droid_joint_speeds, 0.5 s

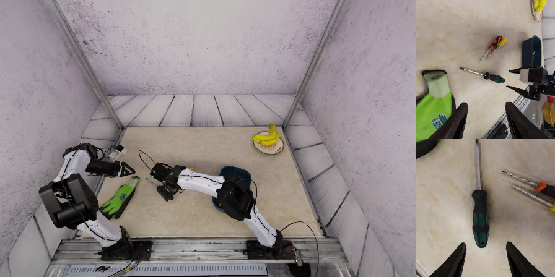R joints 63 128 106 -48 2 12, 246 150 67, 20 29 -94, 77 -64 -3, 54. L joints 27 98 77 -77 42 40, 299 334 158, 22 -64 -74, -25 -77 59, 51. Camera -131 -44 889, 66 0 -75, 0 -100 -1

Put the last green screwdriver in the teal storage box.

[0.01, 0.04, 0.05, -0.02, 0.00, -0.02, 0.37, 0.00, 0.00, 0.00, 0.00, 0.00, 0.00, 0.41]
